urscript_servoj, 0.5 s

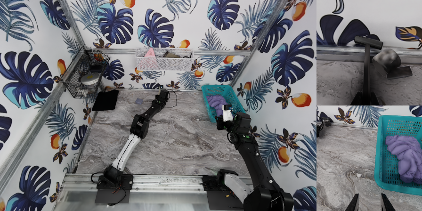R joints -8 55 40 -16 -15 -10, 330 -311 204, 86 12 -50, 15 -99 1, 27. L joints -27 170 151 -12 -26 -15, 678 41 23, 88 3 -46, 4 -100 0, 9. Camera -125 63 881, 63 0 -78, 1 -100 1
servoj([-0.1478, 0.9677, 0.7067, -0.2720, -0.2558, -0.1667]) # right
rq_move(180) # right
servoj([-0.4750, 2.9603, 2.6290, -0.2037, -0.4454, -0.2573]) # left
rq_move(230) # left

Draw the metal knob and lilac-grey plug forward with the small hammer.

rq_move(178) # right
servoj([-0.4744, 2.9559, 2.6125, -0.1990, -0.4454, -0.2561]) # left
rq_move(255) # left
